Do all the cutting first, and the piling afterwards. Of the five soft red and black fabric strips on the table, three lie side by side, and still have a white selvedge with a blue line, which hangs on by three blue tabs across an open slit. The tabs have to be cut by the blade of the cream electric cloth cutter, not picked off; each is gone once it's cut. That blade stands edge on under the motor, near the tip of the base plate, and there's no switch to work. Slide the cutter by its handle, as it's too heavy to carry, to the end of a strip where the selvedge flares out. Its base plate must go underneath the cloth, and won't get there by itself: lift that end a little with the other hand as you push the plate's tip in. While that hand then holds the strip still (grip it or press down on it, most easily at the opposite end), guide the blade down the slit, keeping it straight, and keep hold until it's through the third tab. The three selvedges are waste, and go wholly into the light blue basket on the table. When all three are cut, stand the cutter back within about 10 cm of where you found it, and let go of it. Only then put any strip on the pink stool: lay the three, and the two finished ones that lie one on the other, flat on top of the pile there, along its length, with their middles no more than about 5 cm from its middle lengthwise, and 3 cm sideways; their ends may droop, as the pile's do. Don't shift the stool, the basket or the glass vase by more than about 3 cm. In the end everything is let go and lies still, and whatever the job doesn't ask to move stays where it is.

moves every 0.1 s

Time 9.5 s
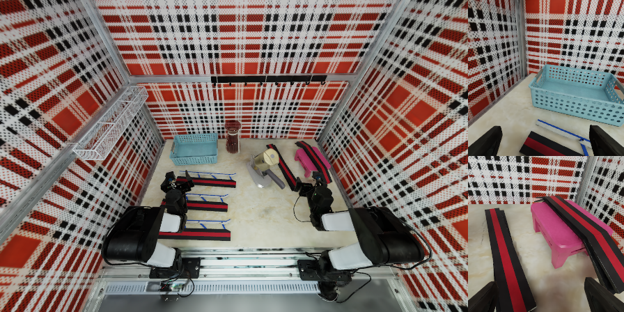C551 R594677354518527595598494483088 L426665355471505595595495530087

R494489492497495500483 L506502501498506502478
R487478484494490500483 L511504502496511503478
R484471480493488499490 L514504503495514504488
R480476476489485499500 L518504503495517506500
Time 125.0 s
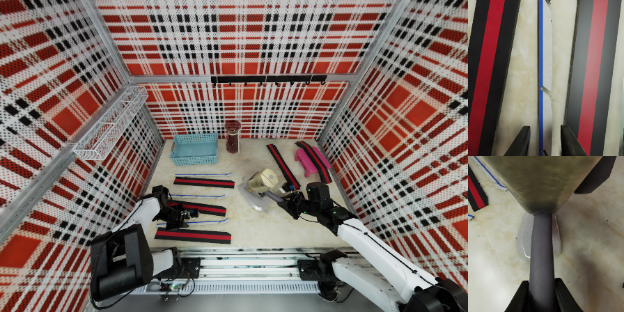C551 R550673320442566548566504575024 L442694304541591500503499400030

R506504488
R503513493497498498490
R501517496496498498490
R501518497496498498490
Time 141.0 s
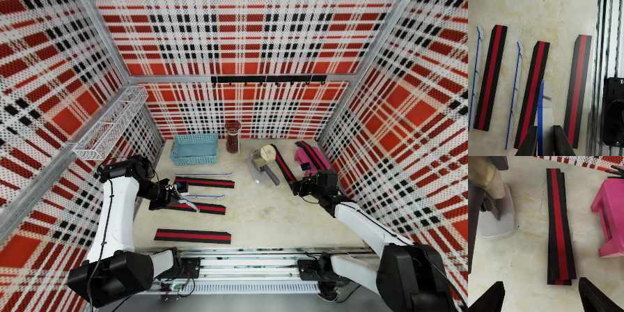C551 R577674348478564574596500529076 L442648312545589508508505400015

R500502500 L503498493497500498490
R500502500 L503498493497500499490
L503499492496500499490
L502499492496500499490
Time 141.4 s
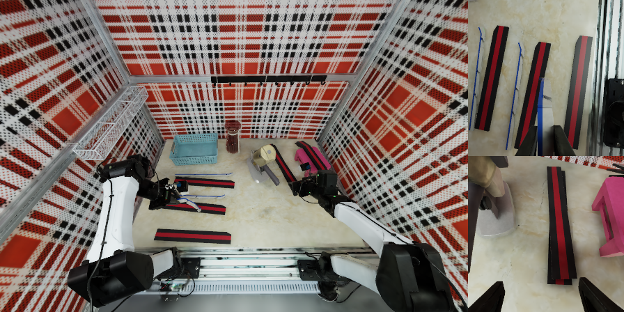C551 R577674348478564573596500529076 L442648312545589509508506401015

L502500492496500499490
L502500492496500499490
L502500492496501499490
L502500492496500499490
L502500492496500499490
L502500492496500499490
L502500492496500499490
L502500492496500499490
L502500492496500499490
L503500492496500499490
L503500492496500499490
L502500492496500499490
L502500492496500499490
L502500492496500499490
R504508504499501500500 L503496507498497495490
R508516508 L503493521500493491490
R510522511499502500500 L503490534502490488490
R513522512 L503488542503488485490
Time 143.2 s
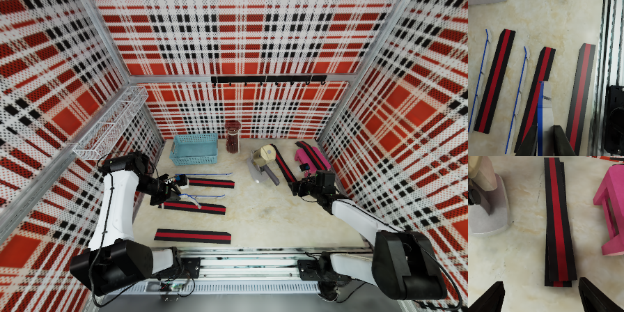C551 R578680350479567571596501527076 L442646317551586509514502401015

R513521512 L503486549505487485490
R513519513503501500500 L502486553507487485490
R512519514 L502486557509487485490
R511519514503501499500 L500486562512486486490
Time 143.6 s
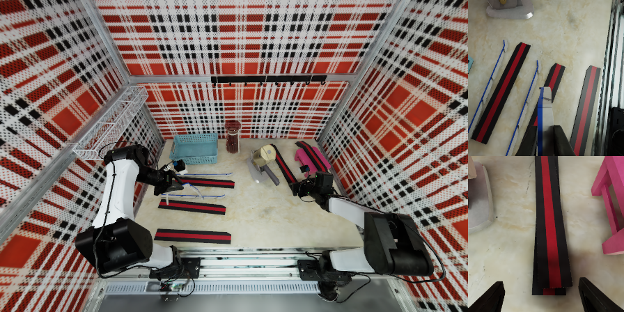C551 R583688353480567571597502525076 L444643327562577512526493404015

R511519514 L498485566515486487490
R508511510 L496485572518486489490
R505503506 L494483578521486490490
R502497503 L493483580522486490490
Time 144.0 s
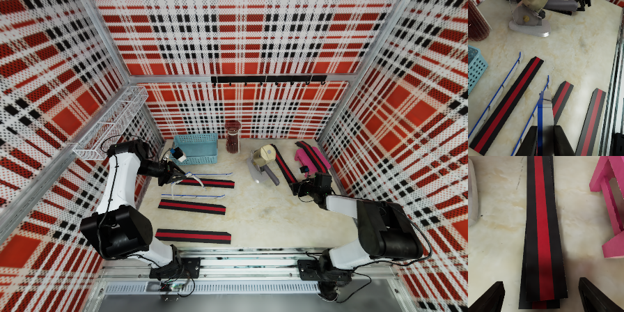C551 R585692356481567572597501525076 L445641338570569520540486409015

R501497501 L493482581523486490490
L494480581523486490490
L495478581524486490490
L496477582525487491490
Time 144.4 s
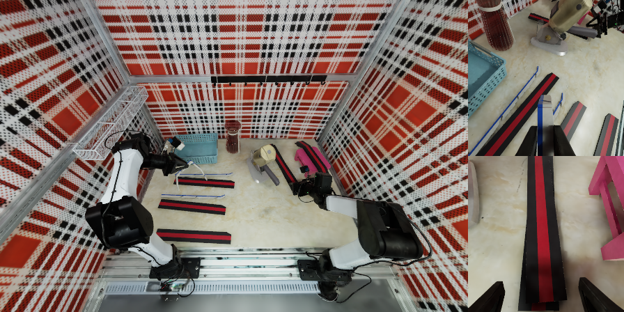C551 R585692356481566573597500525076 L445640352573560532552481416015

L496476583526488493490
L496476583526488493490
L496476568525492496490
L495474555525495499490
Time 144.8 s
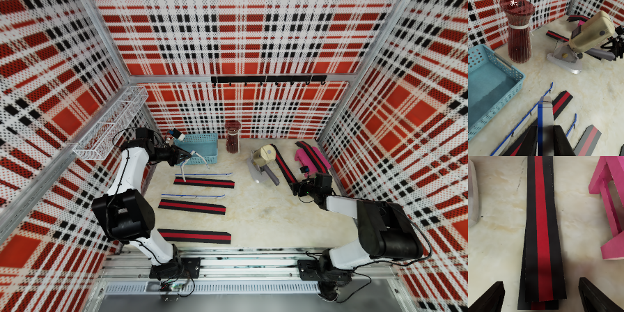C551 R585692356481566573597500525076 L446640366573554542560479423015

L496474556525495500490
L498476566526494500490
L500477575527493500490
L499477566526494502490
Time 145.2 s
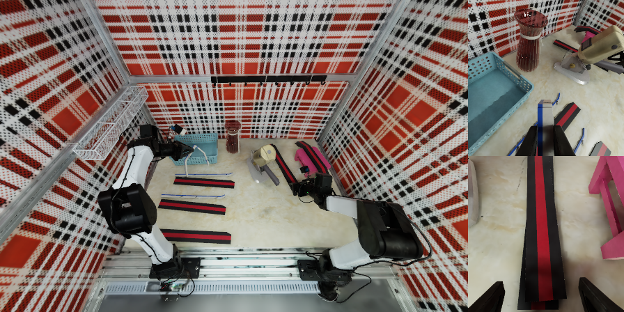C551 R585692356481566573597500525076 L448641376573550547563477426015

L497473567527492503490
L496470570528491503490
L497469577529490503490
L496471567528492503490
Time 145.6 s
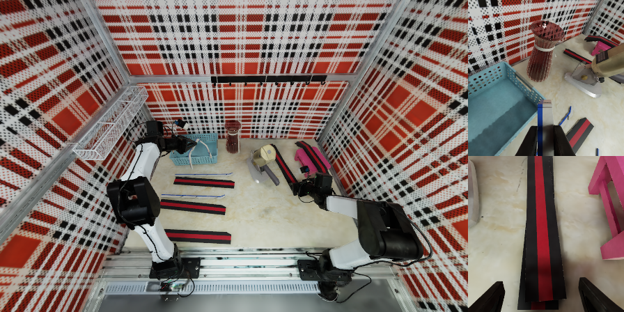C551 R585692356481566573597500525076 L449643388571547553568477430015

L496471566527491503490
L496467568528490503490
L498464575529490503490
L498465564529492503490
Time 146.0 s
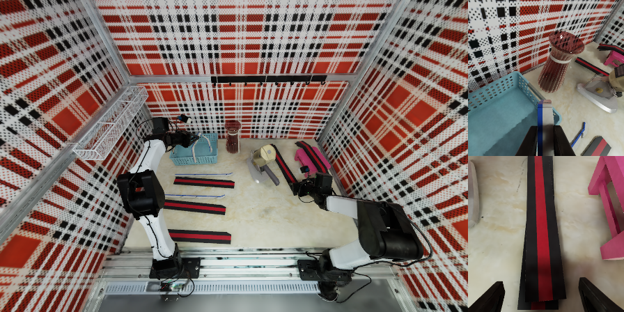C551 R585692356481566573597500525076 L450644401567545559572479434015

L498477557526492504490
L497487553525492505490
L497489554525492505490
L497497546523495506490
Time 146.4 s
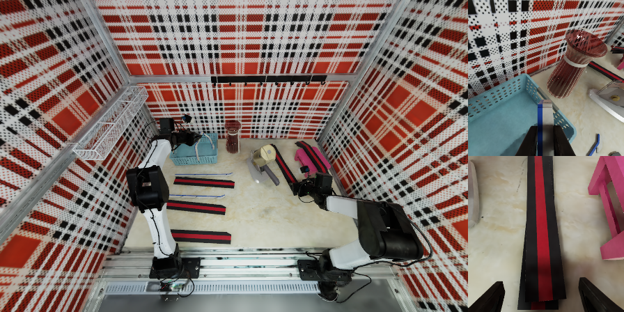C551 R585692356481566573597500525076 L451652409563546562576478439015

L496501536522496507490
L495503530522498509490
L496496528523498508490
L497504527521499509490
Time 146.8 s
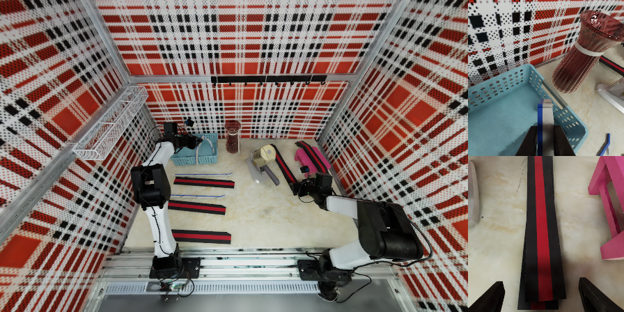C551 R585692356481566573597500525076 L450661410561550561577478441015

L497512526519500510490
L497519526518500511490
L496510526519500510490
L495513525515501513490
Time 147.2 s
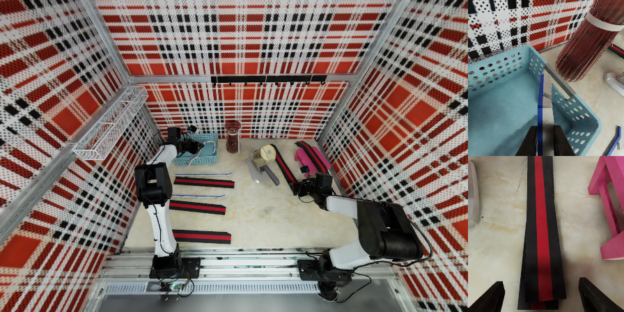C551 R585692356481566573597500525076 L451671409560555558577479440015

L494513524512501515490
L492517523510501516490
L489525520505500517490
L487530517502500518490
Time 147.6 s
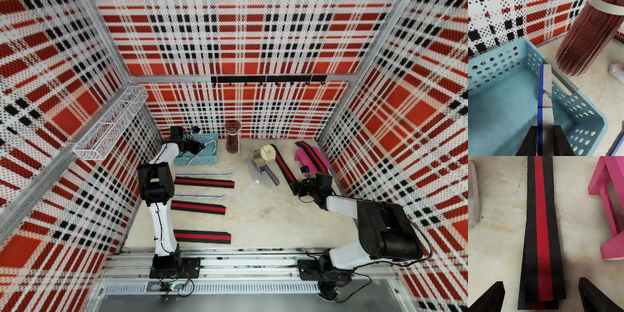C551 R585692356481566573597500525076 L452674409557562554576484438015

L487532515500500518490
L487529515502499515490
L486528514502499514490
L486527515502499513490
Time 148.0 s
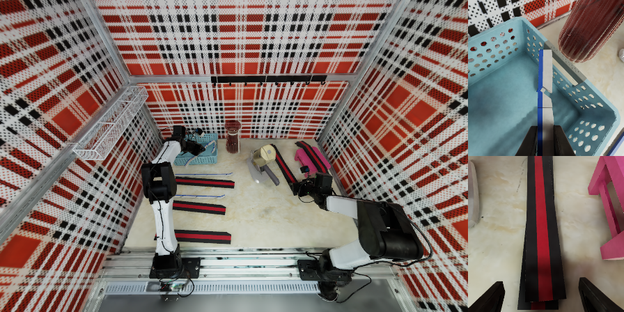C551 R585692356481566573597500525076 L451679408552571548577486437015

L487525517503499512490
L489523518504499511490
L490521519505499511490
L490520519505499511490
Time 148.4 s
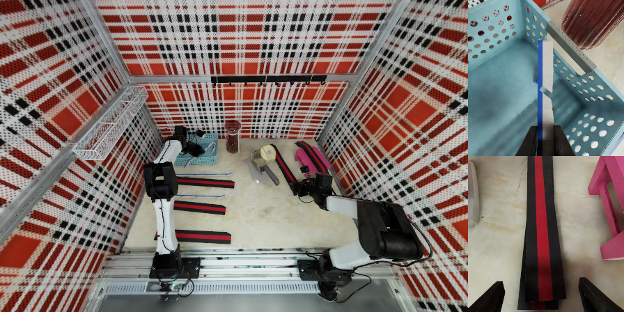C551 R585692356481566573597500525076 L450683407548577542577486438015

L489521520505499511490
L489519520506499509490
L490518521507499508490
L490518521508499507490
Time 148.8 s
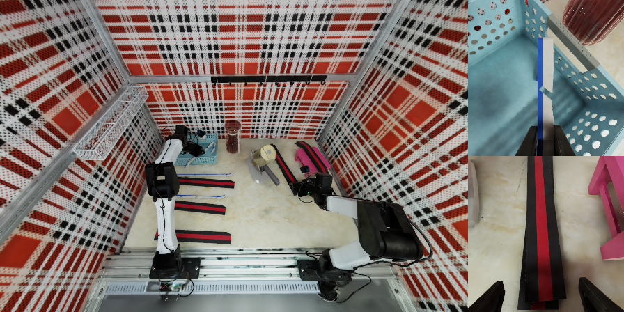C551 R585692356481566573597500525076 L450683406546579540577487438015

L491517522509499507490
L491516523509499507490
L491516523510499506490
L492515522509500506490
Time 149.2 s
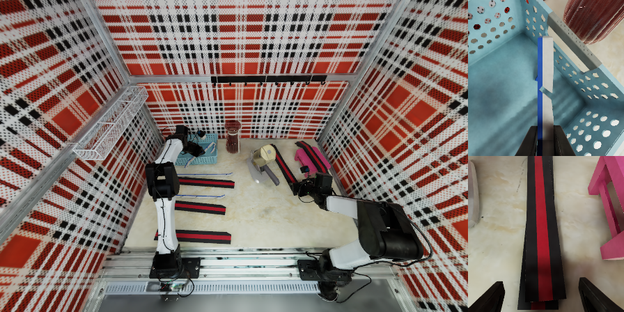C551 R585692356481566573597500525076 L450684406545580540577487438015

L492515521509500505490
L492515521509499505490
L492515521509499505490
L492515521509499505490
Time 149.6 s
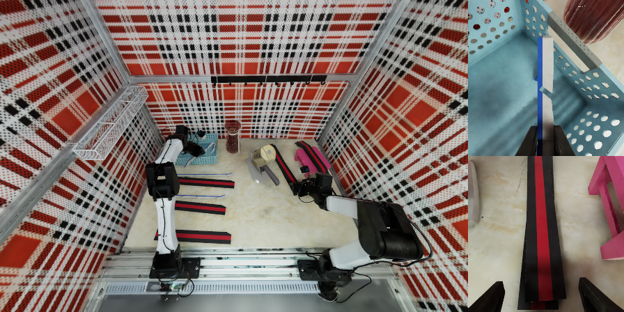C551 R585692356481566573597500525076 L450684406545580540577488438015

L493497521516499502490
L494479520522499498490
L496460519528499494490
L496439522533499492490
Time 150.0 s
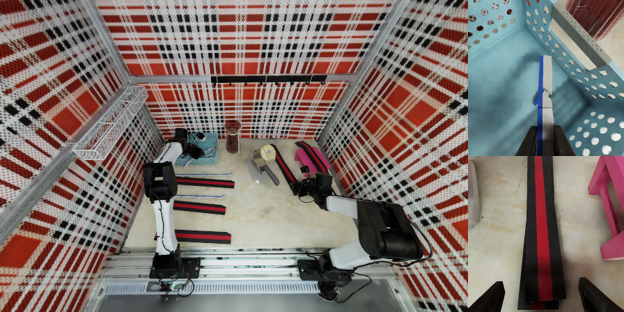C551 R585692356481566573597500525076 L449685405546576545577490437015

L496423527537499490490
L497425530535499492490
L499429531531500494490
L502433532529501496490
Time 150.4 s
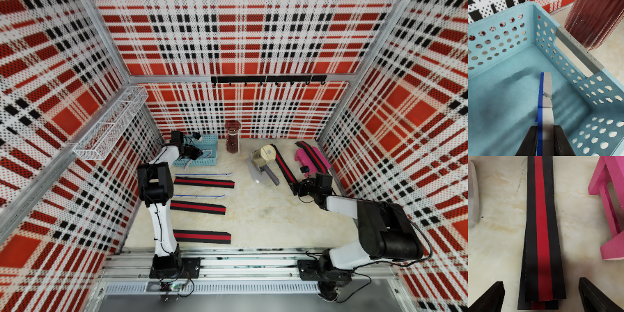C551 R585692356481566573597500525076 L448683405549570552579490439015

L503434531528501498490
L503418530534501495490
L503419529534501495490
L502424528532501496490
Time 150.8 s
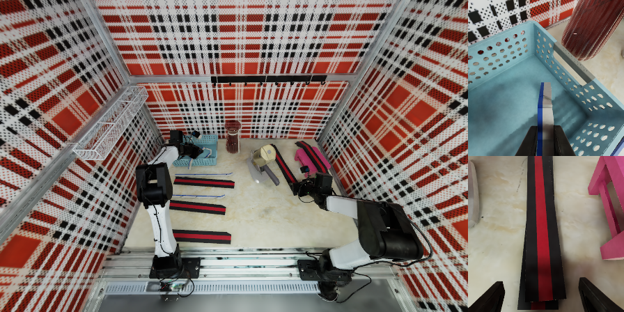C551 R585692356481566573597500525076 L449677406551565556579491439015

L501416530534501495490
L500428527531501496490
L500417527534501494490
L500422525532501496490
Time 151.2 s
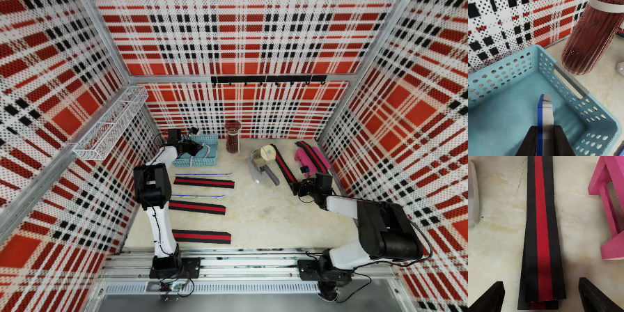C551 R585692356481566573597500525076 L449671408554557562579492439015

L500427523530501497490
L501418526531501496490
L501424524529501497490
L500428523528501498490
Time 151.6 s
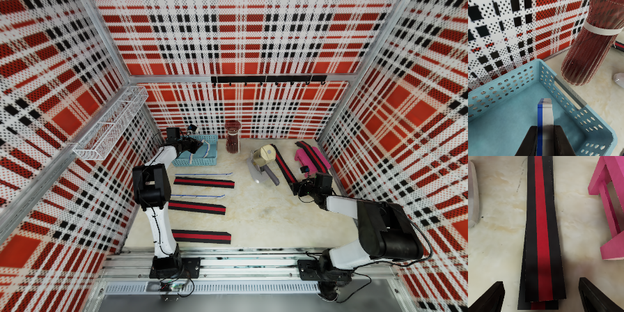C551 R585692356481566573597500525076 L450667410556552565579492439015

L499431521527501500490
L500417527531501498490
L499418526530501498490
L499421525530501499490
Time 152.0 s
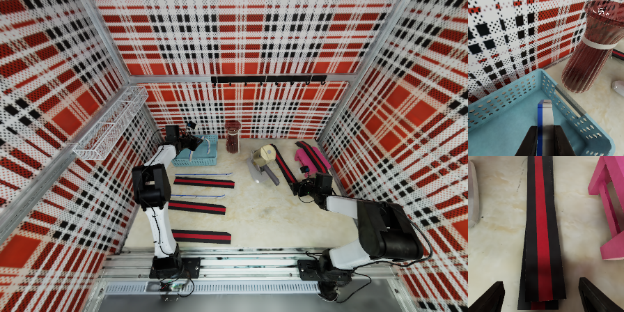C551 R585692356481566573597500525076 L450661412556547568579493439015

L500417527530501498490
L500425524528501498490
L500428523527501499490
L501428525527501497490
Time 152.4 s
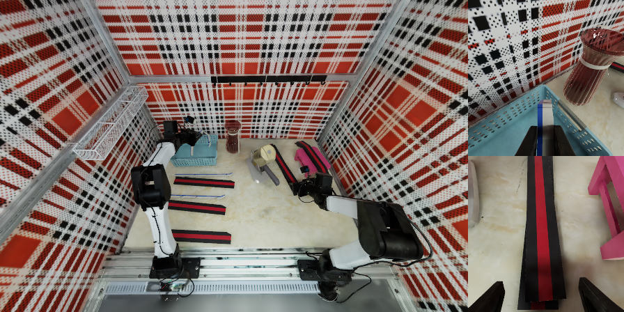C551 R585692356481566573597500525076 L450653415557541571579495439015

L501436522525501498490
L500440521524501498490
L501451516522502499490
L500458515521502500490
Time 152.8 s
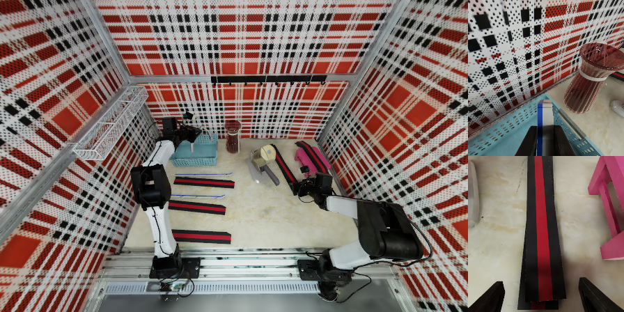C551 R585692356481566573597500525076 L450648417558537572579495439015

L500458515521502501490
L500458515521501501490
L499459514520501501490
L499464512519500501490
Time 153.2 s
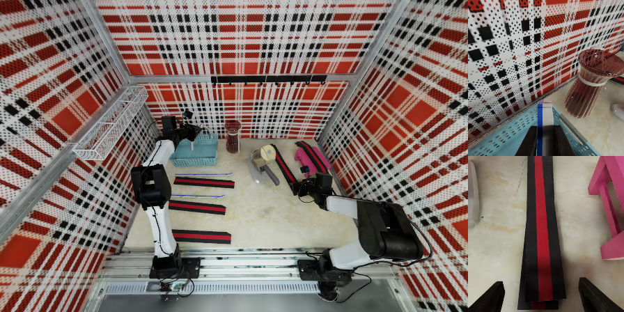C551 R585692356481566573597500525076 L450645419559533574579497438015

L499469510517500502490
L498475509514500502490
L499480506511500501490
L499484505509500501490
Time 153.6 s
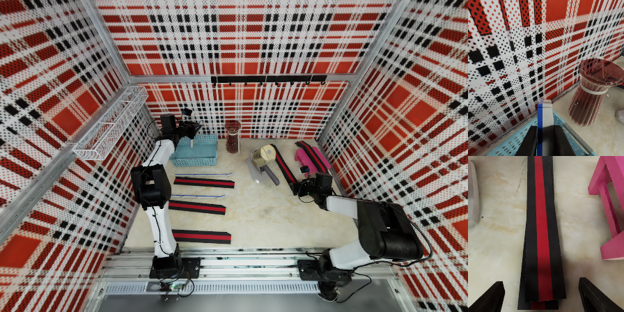C551 R585692356481566573597500525076 L450640420559527576578503438015

L499487504507500501490
L499491503505500501490
L499495501
L499498501
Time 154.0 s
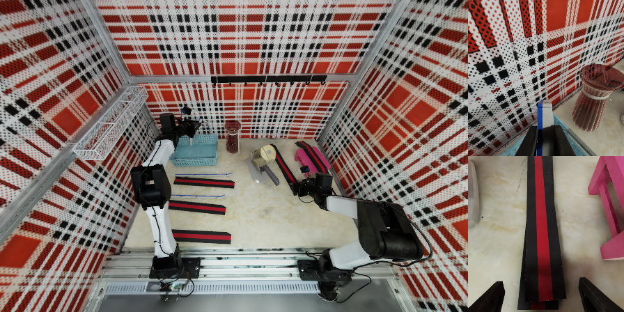C551 R585692356481566573597500525076 L450638421559524577578506438015

L500499500
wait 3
L498516497496499501490
L495531494493499502490
L494538493491499502490
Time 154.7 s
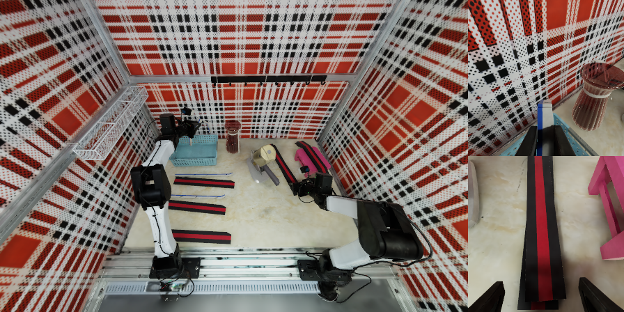C551 R585692356481566573597500525076 L450640421559525577578506438015

L492548491489499503490
L492551490488498503490
L493551490488498503490
L494556490485498504490
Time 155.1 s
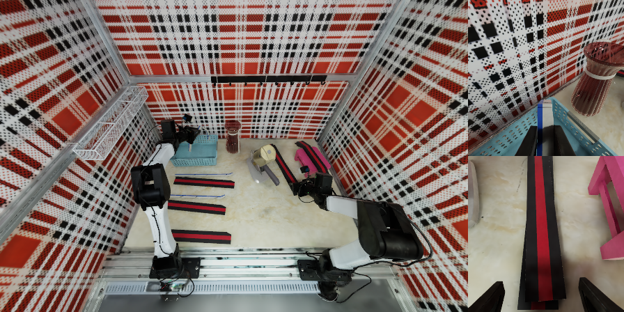C551 R585692356481566573597500525076 L448650419558532575579503438015

L493558491484498506490
L493556491484498506490
L494563492480498509490
L495563492478498511490
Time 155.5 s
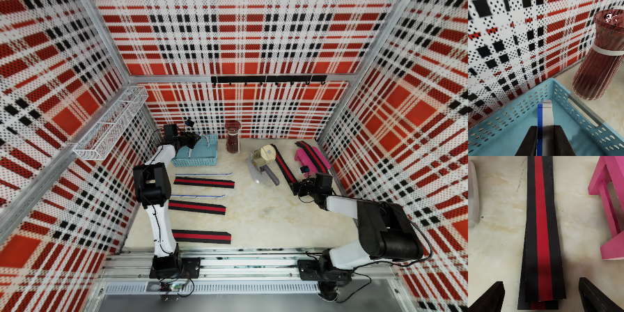C551 R585692356481566573597500525076 L446663418555544571579501439015

L497551493481498510490
L499545493481499511490
L501540492481499511490
L503538494481500511490
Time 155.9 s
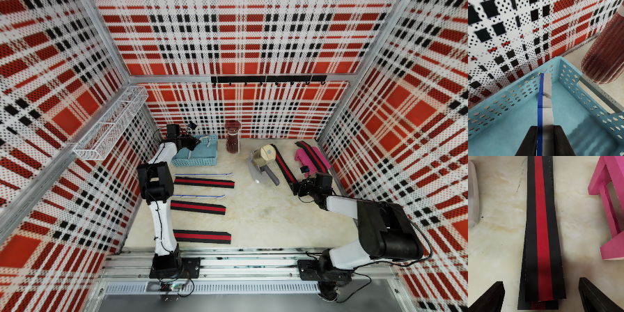C551 R585692356481566573597500525076 L444671419548557566580501440015

L504536490483500508490
L503537487483500507490
L502535486484500507490
L502531489486500507490
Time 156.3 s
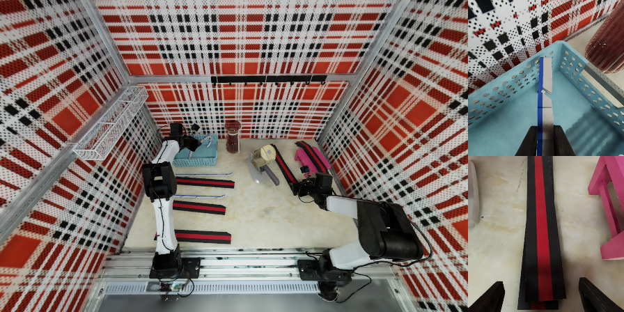C551 R585692356481566573597500525076 L444677419544566560580501440015

L503529490487500506490
L503528490487500506490
L503528490487500506490
L503528489487500506490
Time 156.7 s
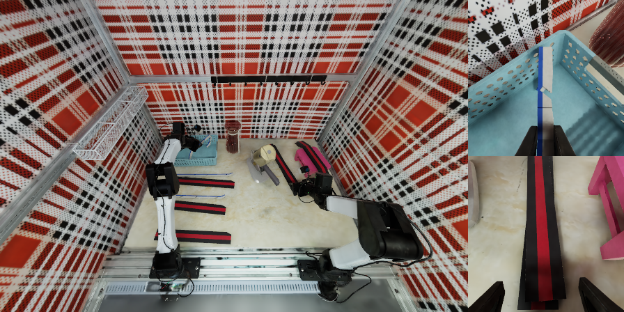C551 R585692356481566573597500525076 L445680419541572556580501440015

L503525488489500504490
L503521488490500503490
L503518488492500502490
L503517490493500502490
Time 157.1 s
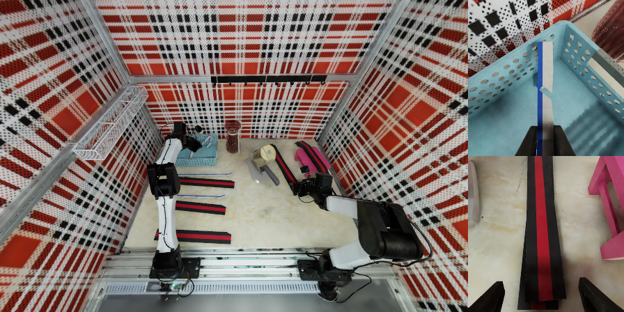C551 R585692356481566573597500525076 L445681419540574554580501440015

L503516490493500502490
L503516490493500502490
L503515491494501501490
L503512493495501500490
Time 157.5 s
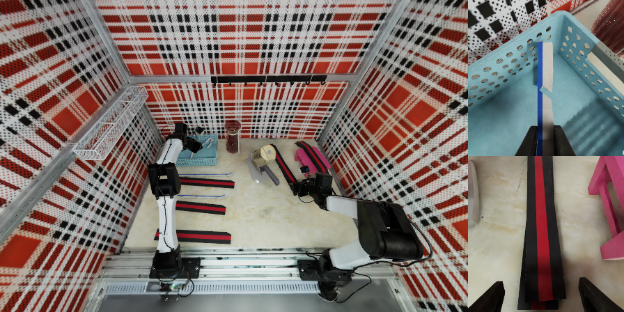C551 R585692356481566573597500525076 L445684417539577551580500440015

L501509496497500500490
L500504498
hold
hold
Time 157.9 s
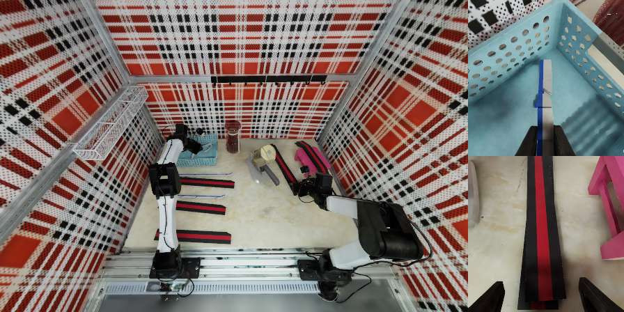C551 R585692356481566573597500525076 L445685416538578549580498440015

hold
hold
hold
hold
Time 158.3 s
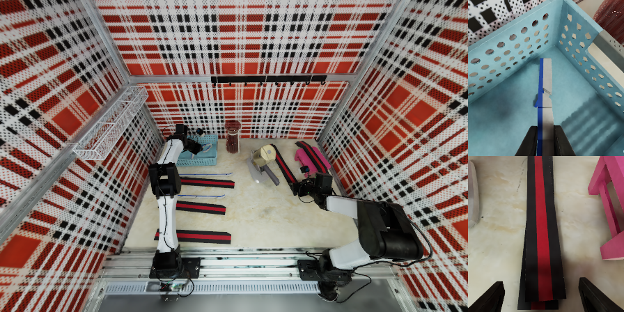C551 R585692356481566573597500525076 L445686416538578549580498440015

L500497501
L500497501
L500497501
L500497501
L500496502
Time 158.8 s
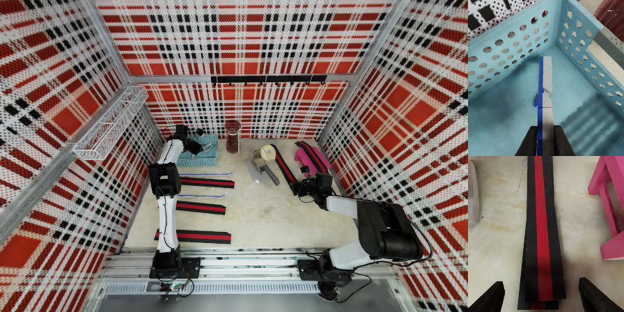C551 R585692356481566573597500525076 L445687416538579549580498440015

L500495502
L500495502
L500495502
L500495501501500500524
L500495501501500500524
L500495501501500500519
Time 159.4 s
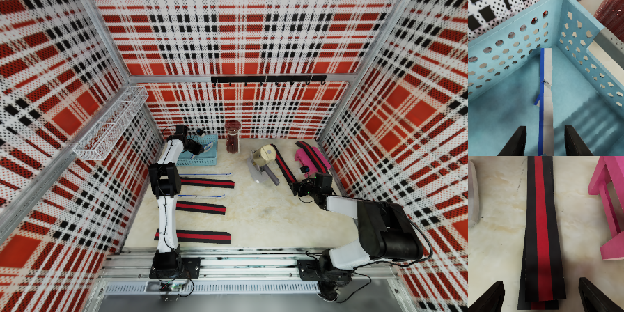C551 R585692356481566573597500525076 L445687416538578549580498440038

L500496501
L500496501
L500496501
L500496501
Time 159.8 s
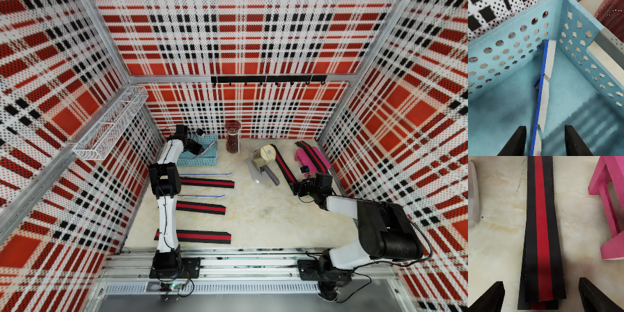C551 R585692356481566573597500525076 L445687416538578549580498440038

L500496501
L499478496
L497460492
L494450477
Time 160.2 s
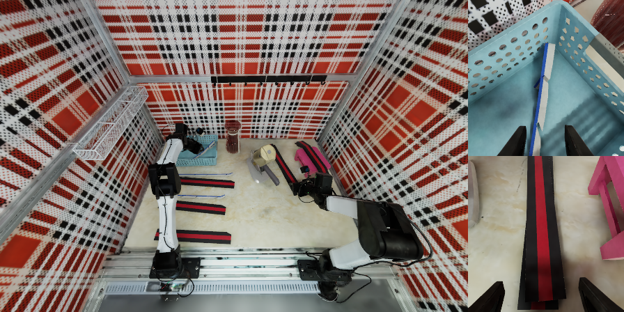C551 R585692356481566573597500525076 L445682416538578549580498440038

L491445463
L491461451
L489481450
L488501453
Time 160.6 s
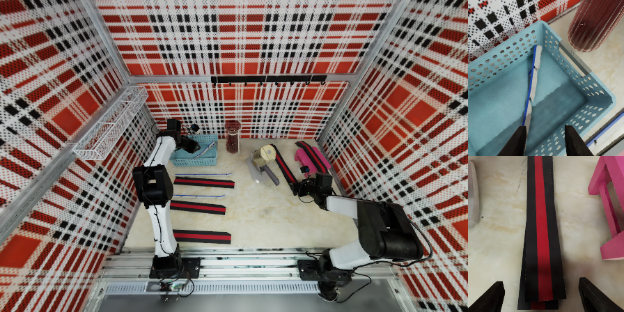C551 R585692356481566573597500525076 L444667401538578550581499441038

L489511456498503500500
L491511458500504500500
L492504459502505500500
L493504459503510500500
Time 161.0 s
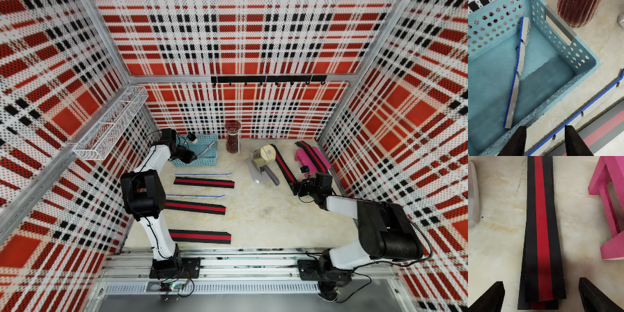C551 R585692356481566573597500525076 L441671386539579547579497439038

L494506459503514500500
L495511461502516500500
L498519459500520500500
L501523458499525500500
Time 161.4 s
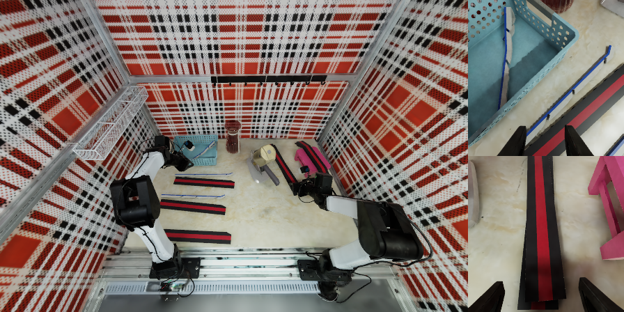C551 R585692356481566573597500525076 L438672376544579544570501429038

L503526455498528501500
L503527452497529500500
L504528450496530500500
L505528449495530499500
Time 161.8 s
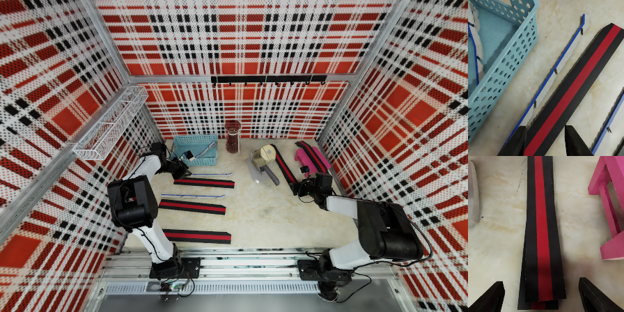C551 R585692356481566573597500525076 L436678366550580532550504413038

L506530448494530499500
L506534446493530498500
L506535446492528498500
L506534450491525497500
